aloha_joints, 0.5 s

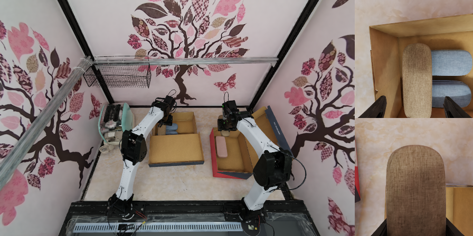R joints 12 104 93 -54 9 8, 433 -236 173, 45 -5 -89, 1 -100 6, 54. L joints -23 131 127 -70 -17 -20, 485 156 131, 35 17 -92, 3 -99 -17, 70. Camera -102 31 887, 64 2 -77, 4 -100 0
[-0.394, 2.286, 2.221, -1.228, -0.288, -0.349, 0.75, 0.212, 1.810, 1.627, -0.935, 0.150, 0.148, 0.58]

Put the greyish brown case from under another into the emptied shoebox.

[-0.399, 2.288, 2.223, -1.256, -0.318, -0.362, 0.76, 0.074, 1.679, 1.484, -0.986, 0.108, 0.033, 0.50]
